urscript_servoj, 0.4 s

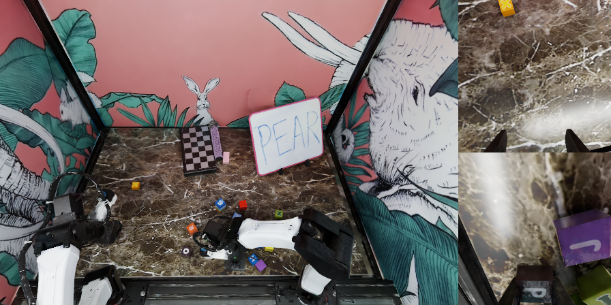R joints 65 94 49 -45 1 -21, 105 -76 17, 0 -1 -100, 100 -8 0, 28. L joints 20 40 40 -64 14 28, 170 321 148, 47 -10 -88, -21 -98 -1, 54. Camera -136 -36 910, 63 -2 -78, -1 -100 2
servoj([1.1396, 1.6492, 0.8472, -0.7896, 0.0121, -0.3605]) # right
rq_move(178) # right
servoj([0.3465, 0.7053, 0.7010, -1.1144, 0.2406, 0.4835]) # left
rq_move(107) # left

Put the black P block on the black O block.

servoj([1.1517, 1.5990, 1.0138, -1.0107, 0.0120, -0.3406]) # right
rq_move(203) # right
